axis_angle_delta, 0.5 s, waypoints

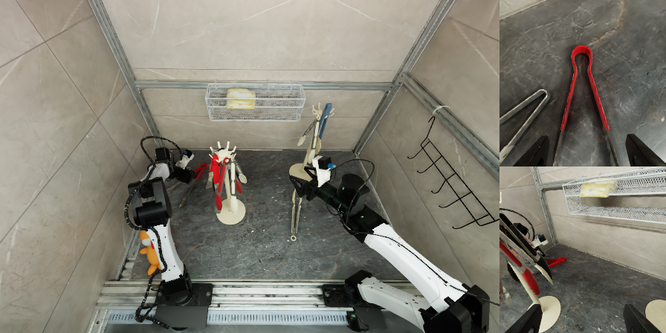R 321 -106 327, 77 63 -13, 62 -78 -10, 74. L 522 379 66, 54 -33 -78, -50 -87 2, 68. Camera -114 72 885, 64 0 -77, 1 -100 1

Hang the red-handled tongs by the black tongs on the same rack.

right position: 1.1 -10.5 0.4; rotation: -0.34 0.29 -0.89 23.0; gripper: 7.4
left position: 2.1 -1.3 -3.9; rotation: 0.04 0.02 1.00 2.6; gripper: 7.0
